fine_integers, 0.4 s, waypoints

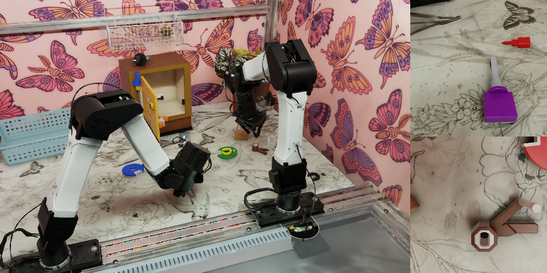R 323 -339 79, 15 -29 -94, -92 -38 -3, 35. L 237 -81 50, 88 -28 -38, -29 -96 2, 42. Camera -685 148 715, 82 -26 -51, -30 -95 0
32308,-33923,7912,24456,-16471,4344,3495,23744,-8055,5022,24497,-3557,16297,4151

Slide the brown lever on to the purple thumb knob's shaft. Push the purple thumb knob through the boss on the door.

32382,-34136,7695,24686,-16696,3308,3490,23398,-9312,3845,24710,-3468,16414,4100
